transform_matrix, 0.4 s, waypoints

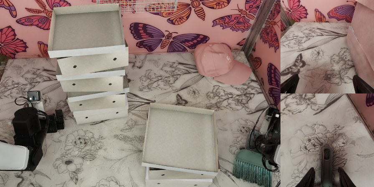R 293 -414 36, 56 -21 -80, -34 -94 1, 43. L 373 323 87, 90 13 -41, 13 -99 -3, 93. Camera -117 1 803, 62 -1 -78, 0 -100 1
right matrix: 0.755 -0.336 0.563 0.293 -0.264 -0.942 -0.208 -0.414 0.600 0.009 -0.800 0.036; gripper: 0.043
left matrix: 0.409 0.125 0.904 0.373 0.023 -0.992 0.127 0.323 0.912 -0.031 -0.408 0.087; gripper: 0.093

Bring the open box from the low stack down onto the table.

right matrix: 0.743 -0.344 0.574 0.293 -0.269 -0.939 -0.215 -0.416 0.613 0.006 -0.790 0.055
